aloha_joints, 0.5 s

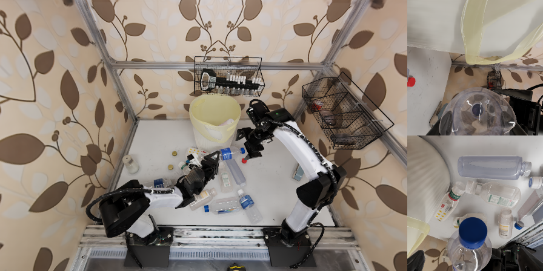R joints 25 102 110 -84 -15 97, 313 -107 252, 11 35 -93, -93 -30 -22, 94. L joints -54 84 30 52 -22 -94, 291 5 217, 84 -54 -3, 6 3 100, 49. Camera -126 65 883, 63 0 -77, 1 -100 0
[-0.949, 1.464, 0.516, 0.915, -0.386, -1.633, 0.52, 0.440, 1.780, 1.926, -1.464, -0.263, 1.699, 1.00]

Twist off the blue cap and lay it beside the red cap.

[-0.794, 1.499, 0.424, 1.344, 0.044, -1.899, 0.32, 0.198, 1.452, 1.583, -1.230, -0.990, 1.203, 0.60]
